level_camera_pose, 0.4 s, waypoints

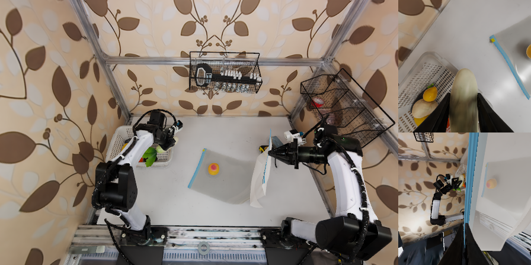R 277 565 358, -86 41 31, 38 91 -16, 3. L -153 723 528, 22 88 43, 66 19 -73, 44. Camera 889, 0 78 63, 100 0 0
R569641339414541531538591484003 L462681382522588543566519427044

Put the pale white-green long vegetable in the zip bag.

R569641339414541531538591484000 L475676379526585545557524421040
